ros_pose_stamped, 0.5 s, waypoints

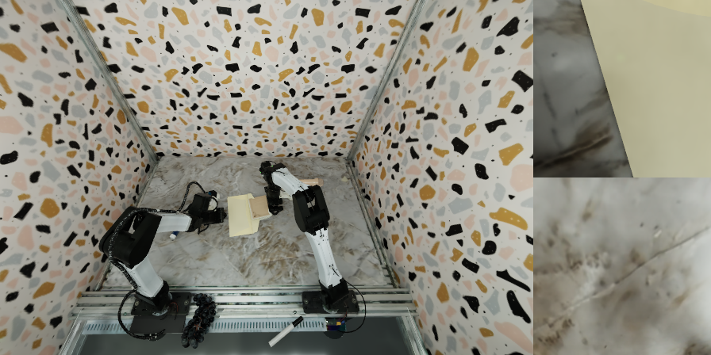R 411 -109 22, -2 0 -100, -99 -16 2, 93. L 361 124 14, 49 -46 -74, -13 -88 46, 0. Camera -126 -61 883, 64 -2 -77, -1 -100 1
right_pose: {position: {x: 0.4110, y: -0.1093, z: 0.0224}, orientation: {x: 0.761, y: -0.649, z: -0.006, w: 0.006}}
right_gripper: {position: 0.0933}
left_pose: {position: {x: 0.3612, y: 0.1236, z: 0.0140}, orientation: {x: 0.932, y: -0.001, z: 0.265, w: 0.246}}
left_gripper: {position: 0.0000}

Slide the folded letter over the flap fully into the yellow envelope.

right_pose: {position: {x: 0.4126, y: -0.1108, z: 0.0120}, orientation: {x: 0.761, y: -0.649, z: -0.005, w: 0.007}}
right_gripper: {position: 0.0940}
left_pose: {position: {x: 0.3603, y: 0.1243, z: 0.0121}, orientation: {x: 0.935, y: 0.000, z: 0.261, w: 0.241}}
